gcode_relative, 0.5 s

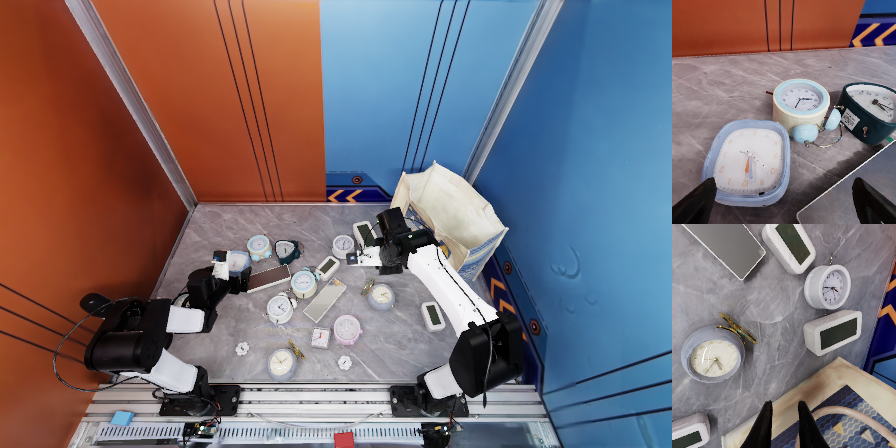R 338 -187 193, 42 15 -89, 89 11 44, 20. L 373 284 82, 91 -15 -40, -16 -99 2, 94. Camera -120 -59 901, 65 0 -76, 0 -100 0

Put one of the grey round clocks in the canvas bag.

T1 G91 G1 X-8.1 Y16.3 Z-28.4 A-12.9 B6.4 C13.6 S19.2
